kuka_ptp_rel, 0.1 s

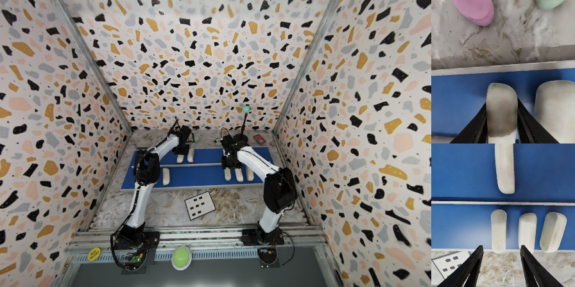R joints 26 100 81 -59 6 22, 338 -160 125, 26 1 -97, 4 -100 0, 58. L joints -22 139 122 -62 -12 -17, 494 148 48, 26 12 -96, -4 -99 -13, 36. Camera -139 -40 873, 66 -4 -75, -3 -100 3

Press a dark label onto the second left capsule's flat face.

R: GRIP(58.7)
L: PTP_REL {A1 0.00, A2 -0.05, A3 -0.06, A4 0.01, A5 -0.03, A6 -0.01}
L: GRIP(18.8)
